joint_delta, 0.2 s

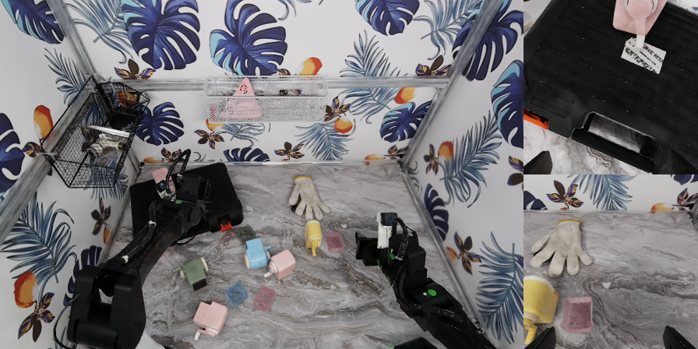R joints 16 45 27 -9 14 7, 298 -263 178, 89 0 -45, 0 -100 0, 80. L joints -14 92 70 -38 -29 -50, 397 295 153, 52 37 -77, 67 -73 10, 85. Camera -96 56 872, 67 -1 -74, -2 -100 0

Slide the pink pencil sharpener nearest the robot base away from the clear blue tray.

R500500500500500500501 L469464480389515399501
